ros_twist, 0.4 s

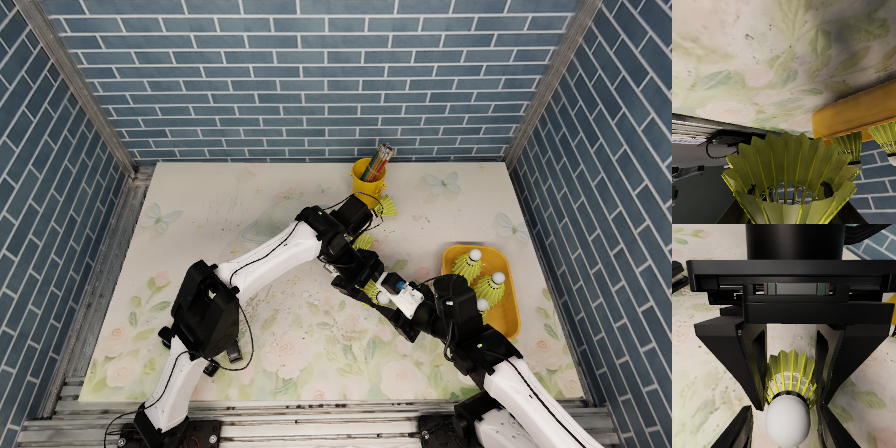R 233 -142 153, 58 62 -53, 79 -60 16, 42. L 258 -124 132, -33 -59 -74, 77 -62 15, 44. Camera -107 -22 926, 57 -2 -82, -2 -100 1

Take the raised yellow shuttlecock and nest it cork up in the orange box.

right_twist: {linear: {x: 0.000, y: 0.001, z: -0.003}, angular: {x: -0.01, y: 0.00, z: 0.01}}
right_gripper: {position: 0.042}
left_twist: {linear: {x: 0.001, y: 0.000, z: -0.001}, angular: {x: 0.00, y: 0.00, z: 0.00}}
left_gripper: {position: 0.038}
